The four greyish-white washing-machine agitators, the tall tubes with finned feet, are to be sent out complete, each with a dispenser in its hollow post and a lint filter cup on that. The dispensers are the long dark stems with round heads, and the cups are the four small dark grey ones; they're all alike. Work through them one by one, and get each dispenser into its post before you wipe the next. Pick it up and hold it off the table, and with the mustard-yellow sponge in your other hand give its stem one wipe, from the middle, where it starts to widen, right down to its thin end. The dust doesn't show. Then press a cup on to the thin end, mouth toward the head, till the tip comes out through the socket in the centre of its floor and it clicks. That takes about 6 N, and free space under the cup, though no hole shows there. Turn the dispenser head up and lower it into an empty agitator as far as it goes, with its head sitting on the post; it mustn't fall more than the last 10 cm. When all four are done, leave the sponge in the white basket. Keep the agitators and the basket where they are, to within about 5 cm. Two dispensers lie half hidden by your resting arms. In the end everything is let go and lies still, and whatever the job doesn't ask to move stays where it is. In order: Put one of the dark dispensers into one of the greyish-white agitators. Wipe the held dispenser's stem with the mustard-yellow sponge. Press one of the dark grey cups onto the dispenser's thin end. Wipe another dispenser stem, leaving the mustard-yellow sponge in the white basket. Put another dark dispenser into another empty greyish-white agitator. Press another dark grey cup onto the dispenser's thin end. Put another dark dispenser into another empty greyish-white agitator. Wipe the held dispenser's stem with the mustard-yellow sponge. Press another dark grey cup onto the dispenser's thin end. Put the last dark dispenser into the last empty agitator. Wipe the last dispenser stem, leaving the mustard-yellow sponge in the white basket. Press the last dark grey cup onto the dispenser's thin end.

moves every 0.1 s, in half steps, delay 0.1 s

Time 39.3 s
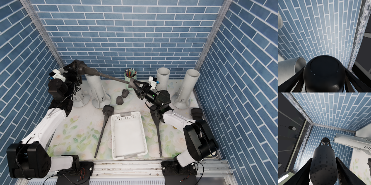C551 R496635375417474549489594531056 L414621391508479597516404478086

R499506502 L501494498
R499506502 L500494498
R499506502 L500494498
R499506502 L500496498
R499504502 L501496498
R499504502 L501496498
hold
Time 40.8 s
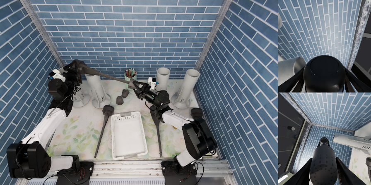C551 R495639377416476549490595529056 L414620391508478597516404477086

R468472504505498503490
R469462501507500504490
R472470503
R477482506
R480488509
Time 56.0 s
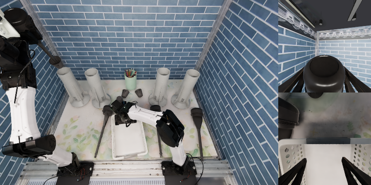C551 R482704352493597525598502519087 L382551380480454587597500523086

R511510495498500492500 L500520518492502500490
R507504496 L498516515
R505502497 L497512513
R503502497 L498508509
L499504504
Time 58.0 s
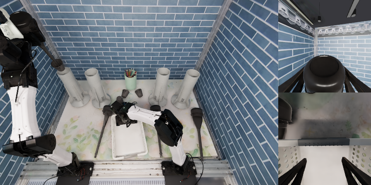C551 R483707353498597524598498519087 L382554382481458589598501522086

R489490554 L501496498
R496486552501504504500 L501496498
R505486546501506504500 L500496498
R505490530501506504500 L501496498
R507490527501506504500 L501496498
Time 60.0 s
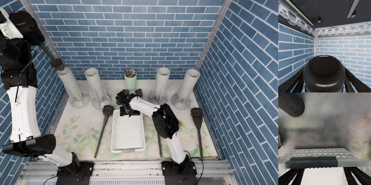C551 R490707369501597524600497509087 L382554382481457588598501522086

R494490508
R495496505
R496496501
R496498501
hold
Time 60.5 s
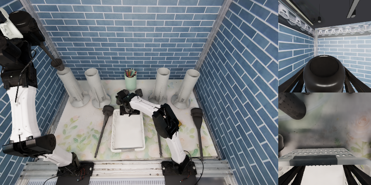C551 R489706370500597524600498508087 L382554382481457588598501522086

hold
L497512511
L495522520
L491534531496500499490
L489546540491500498490
L488548544489500499490
L490548542489500499490
L490550542489500499490
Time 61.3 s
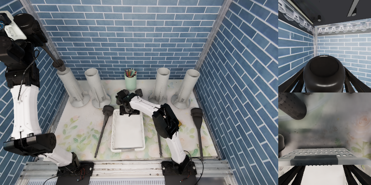C551 R489706370499597524600499508087 L381559387481460589598501522086

L490550542489500499490
L490554542489500497490
L490556542489500497490
L488566544487500497490
L489570546485500498490
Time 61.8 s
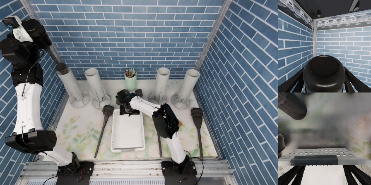C551 R489706370499597524600499508087 L379567394480466592598501521086

L488578550484500496490
L488584552483500496490
L486596553481500497490
L486604551480500495490
L488608544483500496490
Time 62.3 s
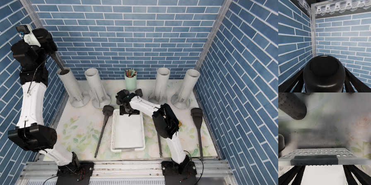C551 R489706370499597524600499508087 L376582403479477595598500521086

L491610539484500496490
L494608526489500499490
L497602513
L499594502
L502572491509500502490
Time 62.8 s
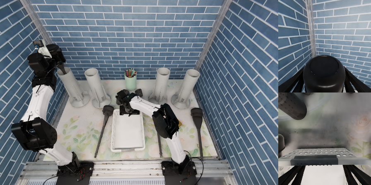C551 R489706370499597524600499508087 L374611410479492597598500521086

L505540480516500504490
L506524476516500504490
L506510476517500504490
L506504476516500504490
L507502478516500504490
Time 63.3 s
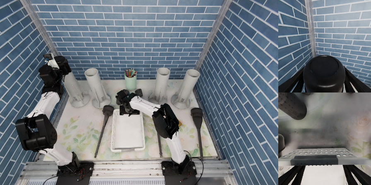C551 R489706370499597524600499508087 L374626410479491597598500521086

L505500478514500505490
L505502480511500503490
L504506483509498502490
L504510484507498502490
L501514485505498503490
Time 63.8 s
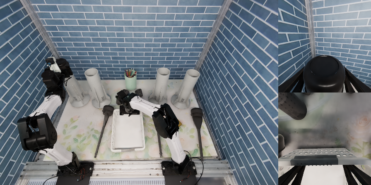C551 R489706370499597524600499508087 L375629409480487597598500521086

L499516486
L499518488
L501522489
L500524492
L498518492
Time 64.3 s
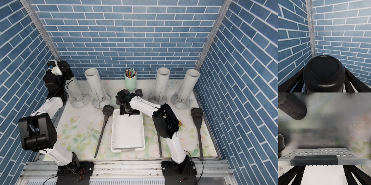C551 R489706370499597524600499508087 L375633408480486597598500521086

L499512494
L499512496
L499512496
L499514496
L497516497
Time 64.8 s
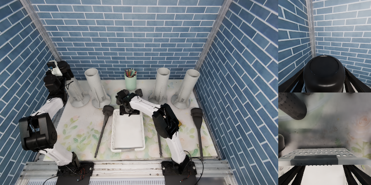C551 R489706370499597524600499508087 L375633408480484597598500521086

L497514497
L498508499
hold
hold
hold
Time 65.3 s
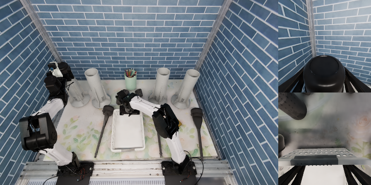C551 R489706370499597524600499508087 L375634408479485597598501521086

hold
R498470492 L500500500500500500514
R496440483 L500500500500500500507
R502398473498500499500 L505494478500500500506
R511366460 L512496456
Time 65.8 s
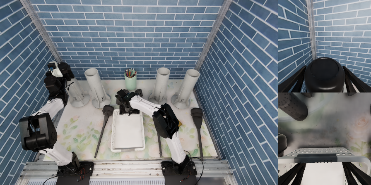C551 R488701370499597525600500508087 L375633407479482596598501522090

R565392461490488494500 L521492419493500498500
R621432466481478490500 L530472389
R661484468474470488500 L549492399481508497500
R674518478472466488500 L566530426462514495500
R658534471475460492500 L579586462441522494500
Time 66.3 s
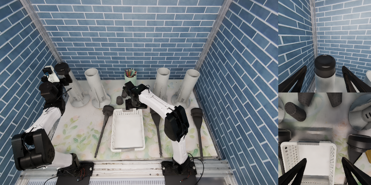C551 R508688369500598519599498514087 L381625389480481596598501521090

R637532470481454499500 L586632483424526492500
R630526474488452503500 L588654482416528492500
R625520479493452506500 L594650473416530492500
R626518485498454507500 L599630459420530493500
R624518486500454506500 L602610448426530494500
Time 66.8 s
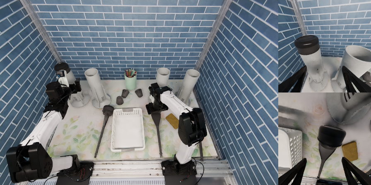C551 R540696365500600509594497533087 L398646387495523597600504505090

R618518485501454506500 L603604442427528495500
R614516484503454505500 L603606435425528496500
R599526484503456505500 L603608433423524496500
R585534485505458505500 L601616434421520499500
R549550488503466505500 L597624433416516500500
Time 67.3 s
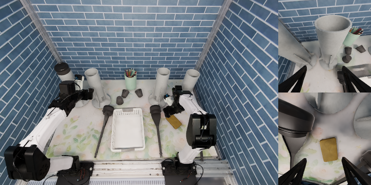C551 R566702364498600509587497549087 L420661381513557581599501484090

R521558495504472507500 L590622430414510501500
R498540500504480507500 L572608433415504498500
R488526501502486508500 L559596432417498498500
R487514499498490507500 L542594438422494494500
R486514493496494507500 L537592443428492493500
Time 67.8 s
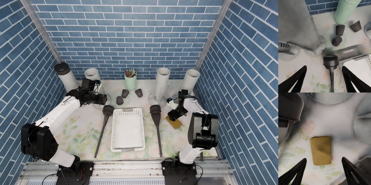C551 R570707365498599514582494557087 L436680377517585549597493478091

R486514487494496508500 L529592452442492492500
R486514487492496508500 L525586459455492493500
R488512486494498508500 L516556463469494493500
R491510488493498506500 L510530467478496495500
R495504489 L506516468483498496500
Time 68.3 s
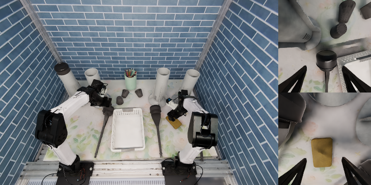C551 R568708364495599512581497559087 L440693375518593532598486484091

R498502492 L504516468483498498500
R499500494 L504516466483498498500
L504516466483498498500
L500516467484498500500
L499514471486500501500
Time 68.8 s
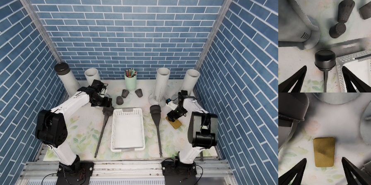C551 R568709363494599510580499559087 L441693374520593530598484485091

L497512478488500501500
L497508488494500501500
L499504494
hold
hold
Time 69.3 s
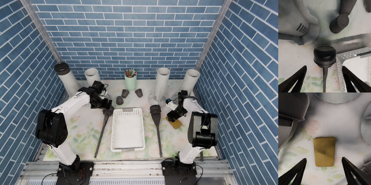C551 R568709363494599510580499559087 L441695371519595525598484486091

L499498504
L499498504
L499498504
L499498504
L499498504
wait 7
R501516504 L495504497506500484500
R500532506502502500500 L488508495515500468500
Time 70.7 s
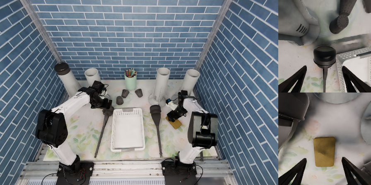C551 R568709363494599510580499559087 L441696371520594526598484485091

R498546509 L487508491527498460500
R497554505 L489490505542494455500
R498554507 L514492534545498464500
R498550509 L532506556538500472500
R498534507 L542520570528500481500
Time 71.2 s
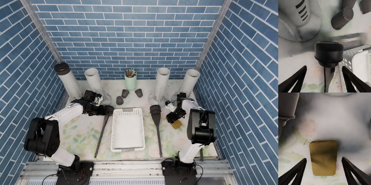C551 R568718364494599510581500558087 L438704367536586538593467485091

R497520505 L541538566519500487500
R497508503 L537538551512500491500
R496506499 L528534538509498494500
R495508497 L514516525507496496500
R495508495 L507502519507496496500
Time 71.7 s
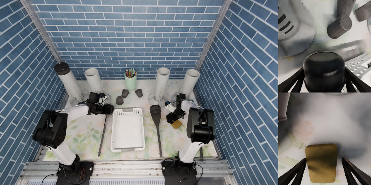C551 R568719365494599511581498558087 L444712375540581542592464483091

R497506495 L503496514506498499500
R497504497 L502496510
L502498508
L502500508
L501500506
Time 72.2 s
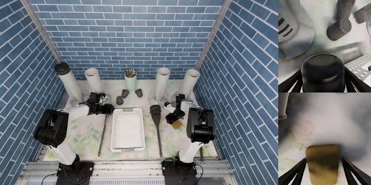C551 R567720365494599511581498558087 L444712376540580544591463483091

L501500506
hold
hold
hold
hold
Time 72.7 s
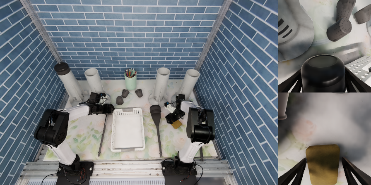C551 R567720365494599511581498558087 L444712376540580544591463483091

hold
R502498500500502502460 L499494511
R502498500500502502460 L499492519
R500500498498500500460 L498492517
R500500500498500500460 L497494511
R502500500498500500460 L496496501500500500460
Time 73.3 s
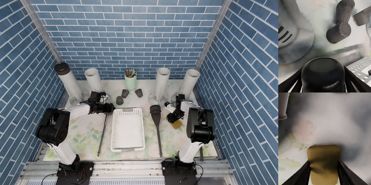C551 R567720364494599511581498558059 L445712378540580545591463483091

R502500500498500500460 L496498501498500500460
L496496501498500500460
L496496501498500500460
L498496500500500500460
R499468502 L501466498
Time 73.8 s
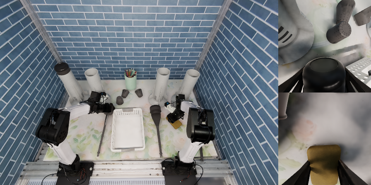C551 R567720364494599511581499558059 L445712378540580544592463483087

R497436503500500502490 L505436497
R475392506507498502490 L511386493
R454360505514498505490 L515342494509500496490
R417344496521496509490 L518312500524498490490
R390346488524494515490 L522310499534496486490
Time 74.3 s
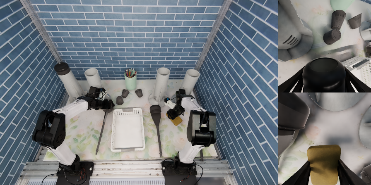C551 R562702367493599516580496560059 L446693379541578547591463482087

R374362474521496519490 L519324495539496482490
R371370470522496523490 L520330499544496479490
R373372472523498527490 L518322500550496475490
R376368473526498529490 L519310501557496472490
R377360479528500530490 L520294499565496470490
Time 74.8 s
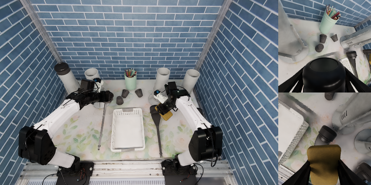C551 R536677362481594528575496566059 L449666378547562563588459475087

R378356483528500530490 L521286495568498467490
R381352486530502530490 L520282489569500464490
R387350487532502529490 L519278485571500464490
R396350487534504531490 L522280480571500462490
R400352488534504531490 L525278475572502459490
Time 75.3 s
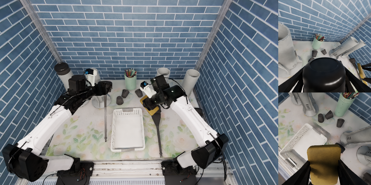C551 R510649357463583542571496570059 L453636376554530578581455461087

R404354487535504533490 L527280477571502456490
R405356484535502535490 L526284481573502453490
R413372491533504533490 L527296483569502454490
R415380498533504535490 L525310486565502455490
R422408519528506530490 L519332485558502459490
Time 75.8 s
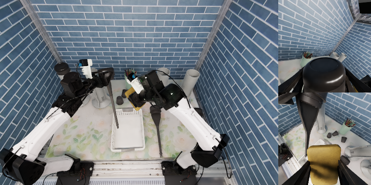C551 R492625350448567552568496573059 L460609376559492580569454444087

R426432535523508527490 L512352483552500462490
R438458548518508522490 L501384479540500471490
R447474550515508519490 L492406477532498478490
R454476548515506517490 L488424476525498484490
R458474545516504517490 L488438478519498487490
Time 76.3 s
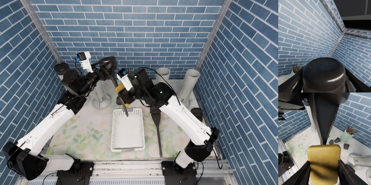C551 R481624355445563556569497572059 L463597377557474578564455437087

R459472543516504517490 L491444480518500489490
R461470543516504517490 L491448480516500490490
R471466534515504517490 L493452479516500490490
R478468528514502515490 L495456479515502492490
R481470523512502514490 L499462480513504493490
